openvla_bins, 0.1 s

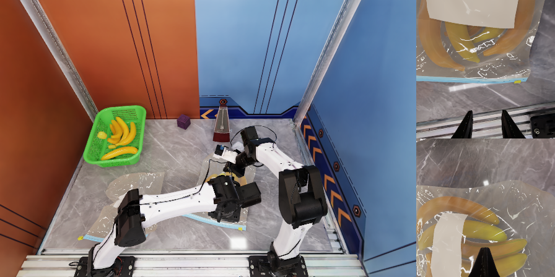R 77 134 897, -58 44 69, 26 -70 67, 0. L 57 270 757, 3 48 88, 98 17 -12, 33. Camera 880, 0 -65 -76

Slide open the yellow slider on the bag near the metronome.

121 128 130 128 127 130 0 133 133 132 127 127 129 89
